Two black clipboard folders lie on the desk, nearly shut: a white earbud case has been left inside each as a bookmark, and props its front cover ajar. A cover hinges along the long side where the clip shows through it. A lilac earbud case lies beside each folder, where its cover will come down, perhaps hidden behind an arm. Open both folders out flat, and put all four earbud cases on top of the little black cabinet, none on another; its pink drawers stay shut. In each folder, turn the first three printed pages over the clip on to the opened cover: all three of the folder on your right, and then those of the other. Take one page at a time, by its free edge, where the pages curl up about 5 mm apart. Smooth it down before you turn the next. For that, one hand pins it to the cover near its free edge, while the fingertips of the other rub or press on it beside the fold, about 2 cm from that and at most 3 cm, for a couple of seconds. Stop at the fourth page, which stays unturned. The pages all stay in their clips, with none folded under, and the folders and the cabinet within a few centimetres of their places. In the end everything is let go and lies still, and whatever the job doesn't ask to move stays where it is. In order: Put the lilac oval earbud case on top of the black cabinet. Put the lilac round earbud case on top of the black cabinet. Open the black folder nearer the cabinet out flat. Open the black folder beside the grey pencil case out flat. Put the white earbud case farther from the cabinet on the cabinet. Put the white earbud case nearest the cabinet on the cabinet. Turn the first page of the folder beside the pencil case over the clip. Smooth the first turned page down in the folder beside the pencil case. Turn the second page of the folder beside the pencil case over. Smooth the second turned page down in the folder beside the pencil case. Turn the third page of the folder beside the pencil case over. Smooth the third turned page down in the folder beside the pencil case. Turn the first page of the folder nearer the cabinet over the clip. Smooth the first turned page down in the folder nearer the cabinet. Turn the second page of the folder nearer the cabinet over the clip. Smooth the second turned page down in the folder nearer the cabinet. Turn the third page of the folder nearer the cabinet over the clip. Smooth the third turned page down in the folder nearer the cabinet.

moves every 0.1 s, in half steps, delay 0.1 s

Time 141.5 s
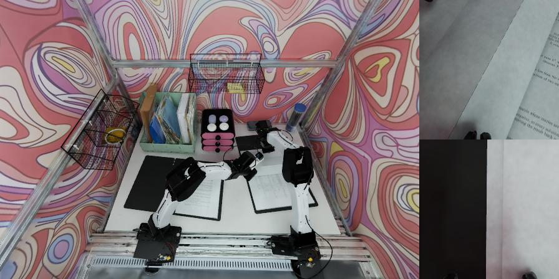C550 R586717412536588532511530405042 L554711371561569538553500415002

R501516486 L510534498
R501516486 L506536497
R503518485 L505542495
R503518485 L503540493
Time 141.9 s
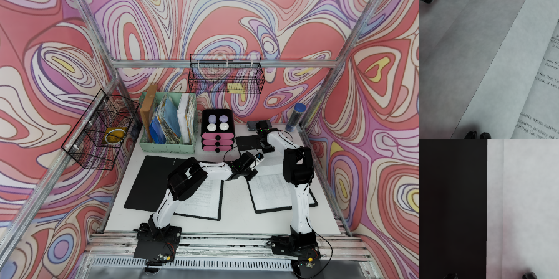C550 R586717412536587533511531406042 L555713372562568539553500415002

R503518483 L503536495
R503518483 L503530495
R503518483 L503526493
R503518483495502497500 L503526493
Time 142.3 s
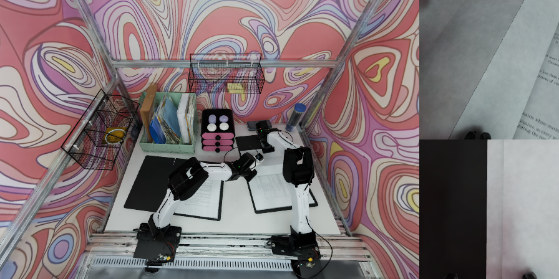C550 R586717412536587533511531406042 L555714372562568539553500415002

R503518483495502497500 L501528494
R503518485 L501526494
R503518485 L497524494
R501516486 L493522495497500505500
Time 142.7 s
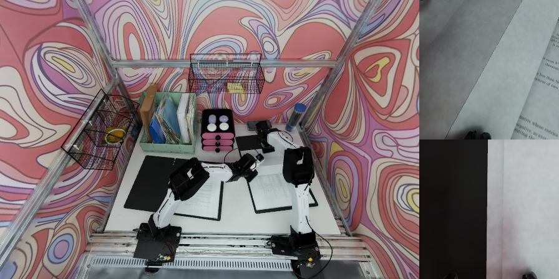C550 R586717412537587533511532406042 L556715371563567539553500415002

R501518484494502499500 L491522496497500507500
R501518484494500501500 L489522496495500507500
R501518484494500501500 L489520496495500507500
R499518484492500501500 L489520496495500507500
